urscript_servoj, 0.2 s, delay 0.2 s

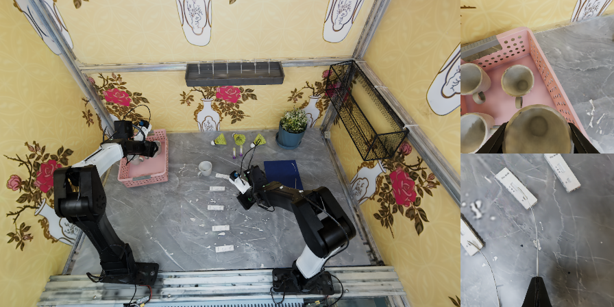R joints 30 95 46 -9 -12 -16, 305 -92 39, 35 42 -84, 76 -65 0, 1. L joints 7 106 77 -22 12 15, 489 331 138, 65 -13 -75, -20 -98 0, 61. Camera -141 -87 878, 63 5 -77, 5 -100 -3
servoj([0.5235, 1.6653, 0.7946, -0.1629, -0.2045, -0.2757]) # right
rq_move(253) # right
servoj([0.1268, 1.8475, 1.3505, -0.3836, 0.2057, 0.2533]) # left
rq_move(87) # left

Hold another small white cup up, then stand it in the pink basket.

servoj([0.5153, 1.6832, 0.7798, -0.1011, -0.2117, -0.2930]) # right
rq_move(255) # right
servoj([0.1304, 1.8608, 1.2904, -0.2672, 0.2111, 0.2556]) # left
rq_move(96) # left
